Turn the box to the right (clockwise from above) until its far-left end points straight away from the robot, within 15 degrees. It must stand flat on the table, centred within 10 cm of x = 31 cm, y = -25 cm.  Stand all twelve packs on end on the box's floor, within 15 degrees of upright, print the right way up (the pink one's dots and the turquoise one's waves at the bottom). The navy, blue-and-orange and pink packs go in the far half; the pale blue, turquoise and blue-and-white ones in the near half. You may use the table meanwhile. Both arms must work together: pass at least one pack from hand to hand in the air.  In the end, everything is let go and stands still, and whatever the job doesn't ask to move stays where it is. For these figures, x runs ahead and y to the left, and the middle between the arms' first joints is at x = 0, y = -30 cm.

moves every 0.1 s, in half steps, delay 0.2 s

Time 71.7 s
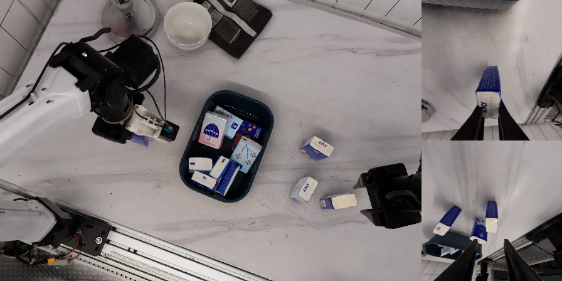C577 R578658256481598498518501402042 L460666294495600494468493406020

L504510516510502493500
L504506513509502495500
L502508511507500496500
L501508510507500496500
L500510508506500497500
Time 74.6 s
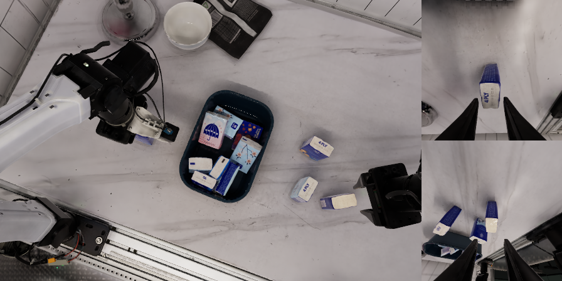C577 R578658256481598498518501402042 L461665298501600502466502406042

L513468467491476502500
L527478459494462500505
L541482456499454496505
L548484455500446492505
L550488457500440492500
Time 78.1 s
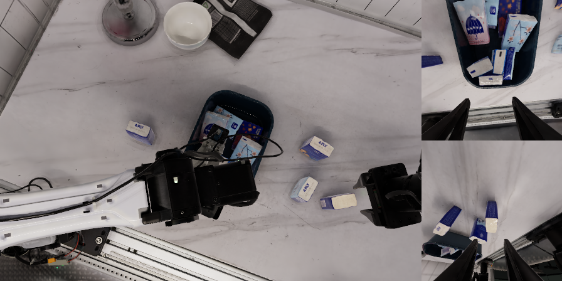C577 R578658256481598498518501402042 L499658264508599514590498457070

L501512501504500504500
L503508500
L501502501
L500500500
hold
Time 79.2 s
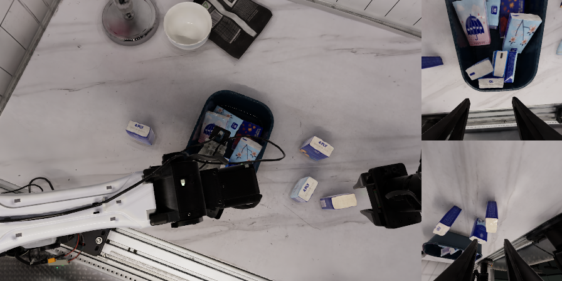C577 R578658256481598498518501402042 L499660264506599516591501458070

L505490509492504483500
L507484510492504480500
L507482507492504480500
L508484506492506480500
L510484505494504484500
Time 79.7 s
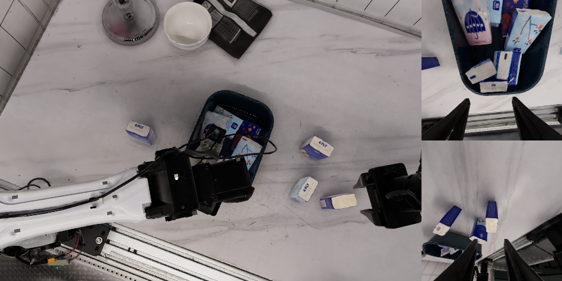C577 R578658256481598498518501402042 L498663265510599513590496457070

L510484502495504488500
L511490500496504490500
L511496500496504490500
L511502500498502491500
L510504502498502491500
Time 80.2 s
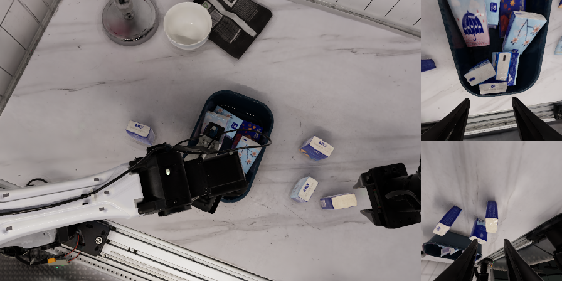C577 R578658256481598498518501402042 L498663266513598511590493456070

L511506500498502491500
L511508500497502494500
L511504500497502494500
L511498500497502494500
L508498500497502494500
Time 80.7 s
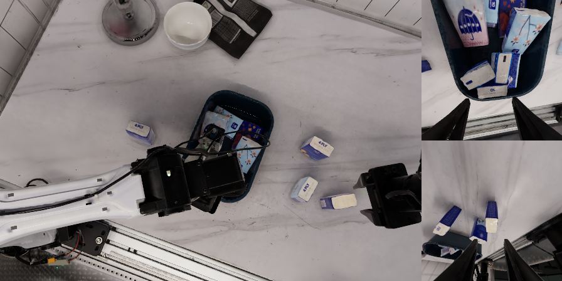C577 R578658256481598498518501402042 L499665266515598511590491456070

L506500500
L506500500
L506498500
L504496502
L503496500
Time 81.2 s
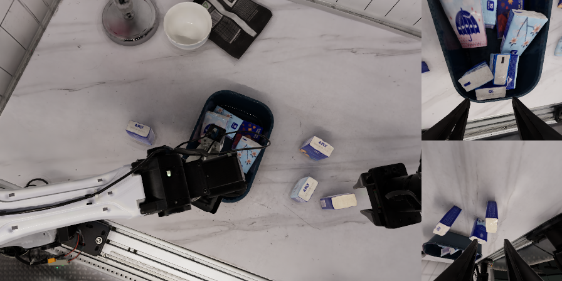C577 R578658256481598498518501402042 L500666265516598511589490456070

hold
hold
hold
hold
hold
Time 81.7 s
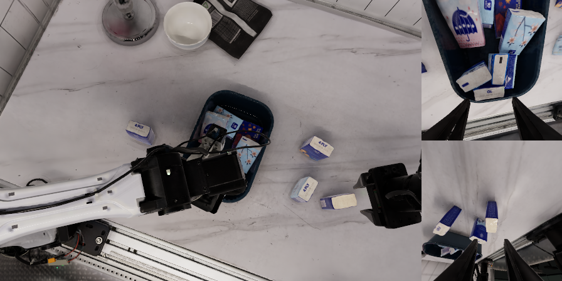C577 R578658256481598498518501402042 L500666265517598510589489455070

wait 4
L503508503
L504518504
L504522504
L503526503
L504528502
L503528500
L501532501
L501534501
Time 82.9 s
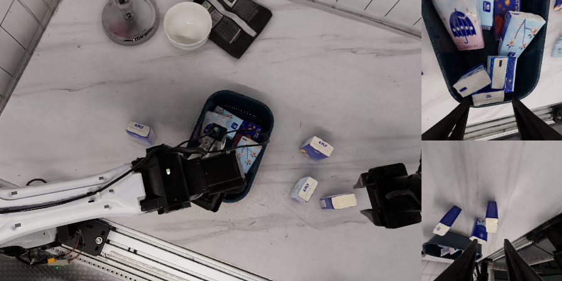C577 R578658256481598498518501402042 L501667266519598511589487456070

L501534501
L500528500
L500522500
L499518499
L497518500
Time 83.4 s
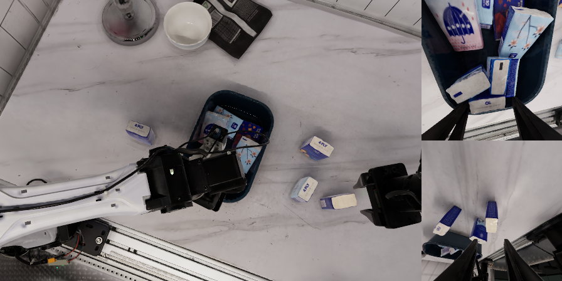C577 R578658256481598498518501402042 L501670266519598511589487456070

L496518498498500507500
L496518498498500507500
L496516498
L497508500
hold
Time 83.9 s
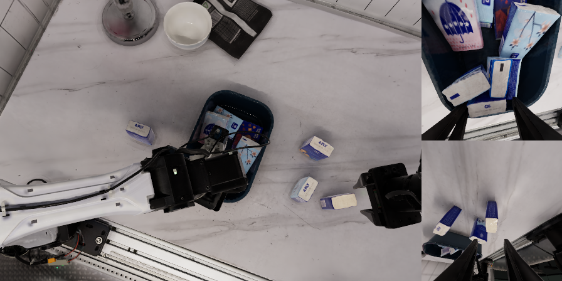C577 R578658256481598498518501402042 L502672266518598510589489456070

hold
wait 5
R488492508514496506500 L497500500500500500465
R477484516528492512500 L499500499500500500465
R469478520536488516506 L497470497500500500482
R465472518539486519506 L496438498500500500493
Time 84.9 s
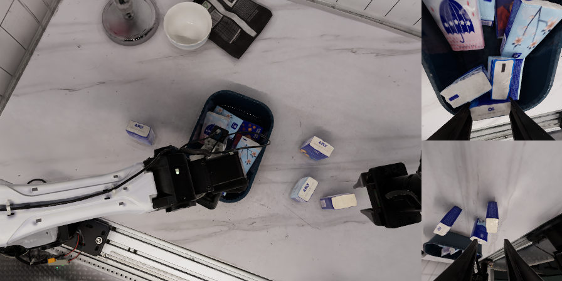C577 R578658257480598500519504402042 L501672266517598510589489456044

R468474521538488517500 L497422497500500497493
R468476521536488518500 L497402497500500494493
R465478521537486520500 L493394495500500494490
R468476521535488517500 L495396494502500493490
R465472524540486520506 L493408493502500493490
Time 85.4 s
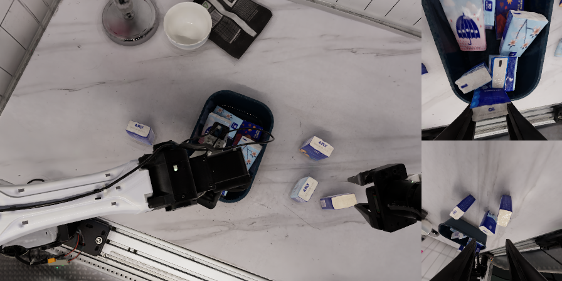C577 R573654260471594519523526406047 L500663266514599509589491456044

R461468528546484520506 L489422491
R456466529551482523505 L497430500496500484490
R455462534553482525500 L509432510493500471490
R455458536556482525500 L523436519488502457490
R456456538557480524500 L534438525485502446490
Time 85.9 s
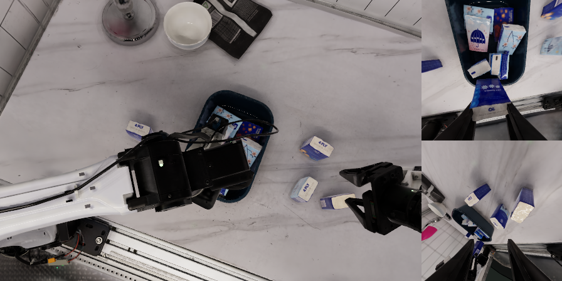C577 R567651263459584536525548416054 L499652267517598508589488457043

R455454536558480525506 L544444524483506440490
R456450538560480524506 L550450522483508437490
R456448538560480524506 L559446522484510436490
R456444538561480525500 L563442521486510431490
R455442536561480525505 L564434522487510430504
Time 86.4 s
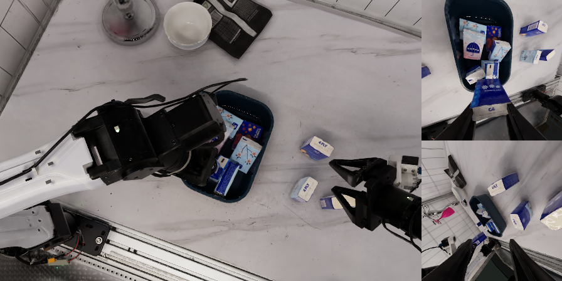C577 R560647268445565552523572435061 L502647274541591497585461464043

R453440535561480525500 L561430522487510427500
R455438534563480524500 L563424524489510426490
R452434533564478525500 L563422524489510426490
R453430532566478524505 L563416524490510425490
R454426529566478524505 L561412525490508425504
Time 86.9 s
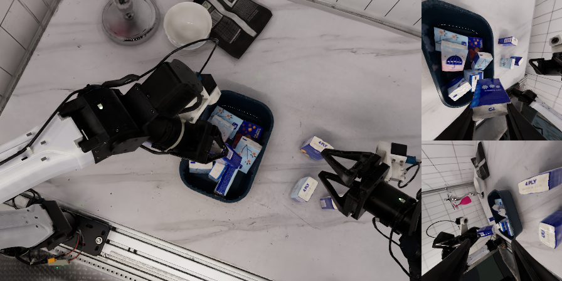C577 R554643274433540563515590459065 L509645280567573487568432472043

R455422528567478522506 L558414525490508425500
R455424525566478521500 L557412526489508426490
R467434514553482513500 L545424519494510440490
R467430509552482512500 L540426517495510445504
R469432504553484511500 L535426514498508448500
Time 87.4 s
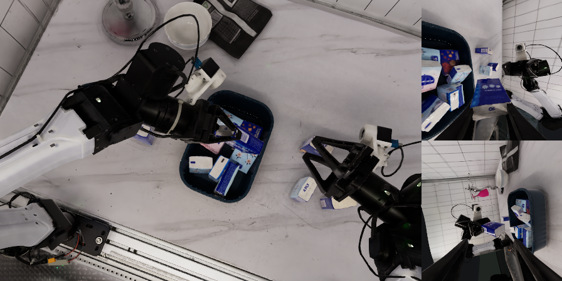C577 R548638280425512565503599486073 L516639286587545482542411482043

R466442501548484510500 L532430514499508449490
R473452492539486507500 L525438509500508459490
R481452485532490503500 L521438508503508462504
R485460481526492498500 L520438506504506463500
R488474481517494498500 L517442506504506463490
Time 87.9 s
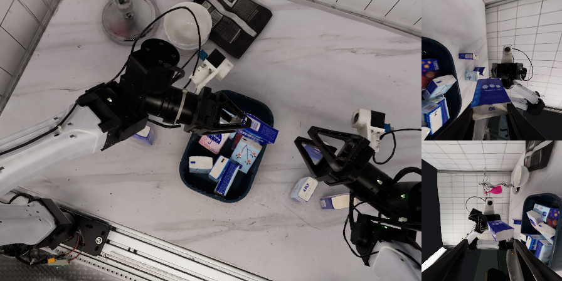C577 R544632284421494561496600504073 L520636289594527479525404489043

R488484484511494498500 L515446508503506465490
R488488484509494498500 L514446509503506465504
R491490487509496498500 L511446506506506468500
R493492490506498497500 L507448499508506473490
R496492493 L503452494511506479490
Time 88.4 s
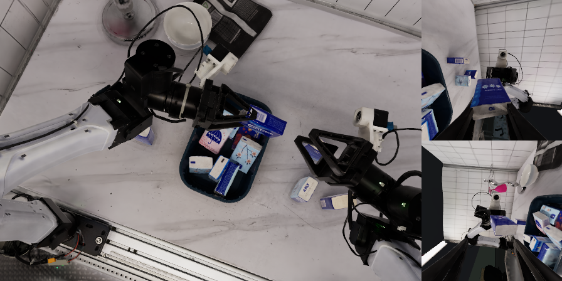C577 R543629282420492559497599510073 L523634292597514478513401494043

R499492496 L500456494511504482504
L499462493511504485500
L499466493509504486490
R500504503 L499470493509504489490
R501504501 L499476496507502490504
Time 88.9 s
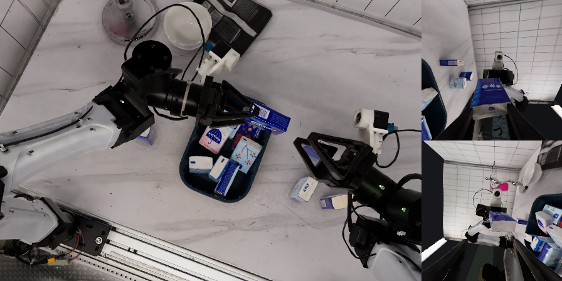C577 R543628281419491558497599512073 L524631292597509478507401493043

R501504501 L499482496507502493500
L499486499504500496500
L499492499503500497490
L499494499
L499494499501500499504
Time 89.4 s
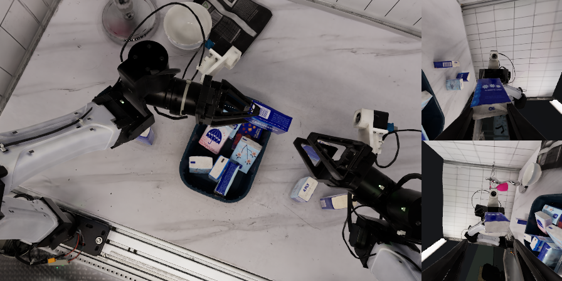C577 R543628281419491558497599512073 L524628291597506477503401490043

L499496499
hold
hold
L500500500499500501490
hold
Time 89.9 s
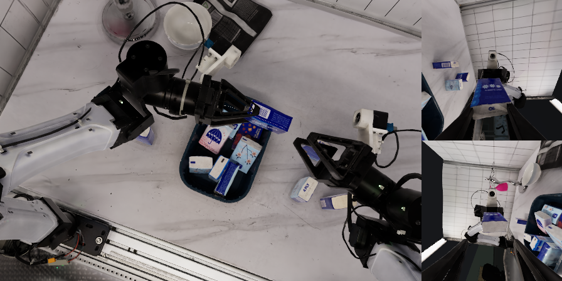C577 R543628281419491558497599511073 L524627291597505477503401489043

R491502508501498501500 L500502500499500501504
R482504516503496503500
R474504524503496503500
R473500530504498504500
R476488533506500503500
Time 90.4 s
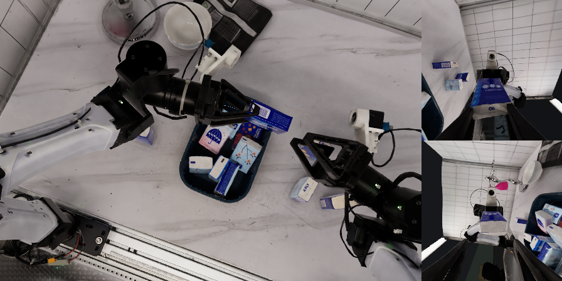C577 R540631282418491556497599510073 L524627291597505477503401489043

R479484533506502503500
R479486533504504502500
R480490532
R486496529
R490498528
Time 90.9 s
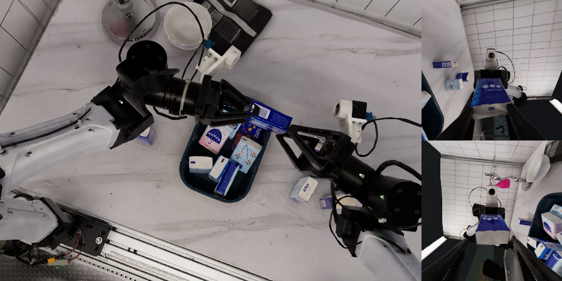C577 R534629285417489554496599513073 L524628291597506477503401490043

R492500527
R489500526
R491500525
R493500522
R499500520
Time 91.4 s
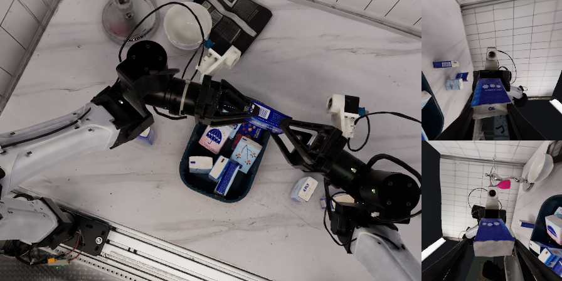C577 R531629287417489555496599513073 L524628291597506477503401490043

R504500516501502501463
R505500512501502501463
R505498512501502501479
R505494509501502501494
R505494509503502500494
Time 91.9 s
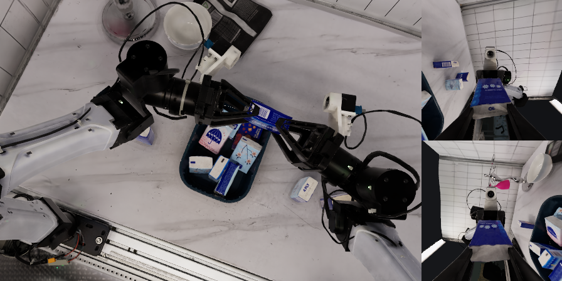C577 R531629288417490555496599512043 L524628291597506477503401490043

R504494510503502500494
R502494509503500500504
R502494509
R502494509
R501494507
R503496506
R503496503
R501496501
R501496501
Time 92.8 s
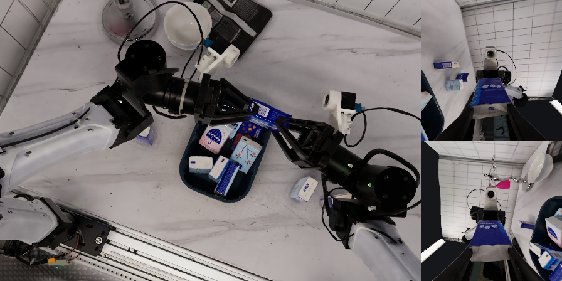C577 R531629289417490555496599512043 L523628292597505478503401490043

R501496501
R501496501
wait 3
L500500500500500500524
L500500500500500500524
L501500501500500500515
R500506497
R500510497 L501500504
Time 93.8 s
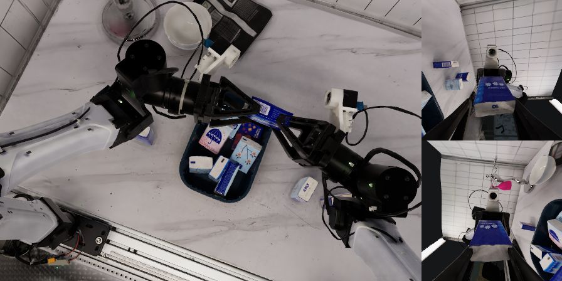C577 R531627289417488555496599515042 L523627291597505476503401490065

R500510497 L501500504
R500508497 L473500512
R497508497 L444498519
R497508497 L418498521
R504510480489502485500 L420498514
R509510462484502471500 L435500500
R513506447480502458500 L464506490501506501500
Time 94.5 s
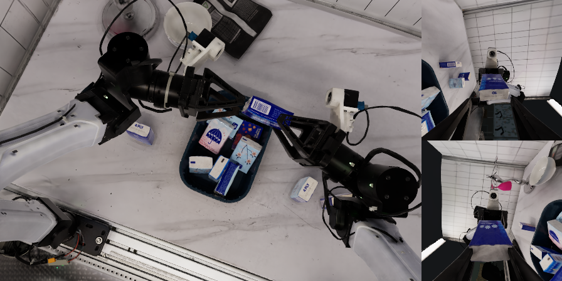C577 R531629289418490556497599513042 L514626296598505480503401490065

R515512440479502451500 L481510488500506503500
R515536443471500448500 L489512488
R514554441465500448500 L492510491
R517564436462502448500 L493508493
R517562430465502448500 L493506495
